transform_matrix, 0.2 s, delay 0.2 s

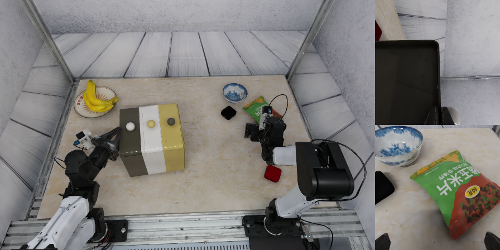R 391 -327 66, 86 -9 -50, -8 -100 5, 96. L 288 231 197, 90 -44 1, -1 0 100, 3. Camera -155 15 867, 57 -3 -82, -4 -100 2
right matrix: 0.502 -0.078 0.861 0.391 0.003 -0.996 -0.092 -0.327 0.865 0.049 -0.500 0.066; gripper: 0.096
left matrix: 0.438 -0.007 0.899 0.288 0.899 0.004 -0.438 0.231 -0.001 1.000 0.008 0.197; gripper: 0.003

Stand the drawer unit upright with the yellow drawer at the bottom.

left matrix: 0.444 -0.004 0.896 0.288 0.896 -0.022 -0.444 0.225 0.021 1.000 -0.006 0.203; gripper: 0.000
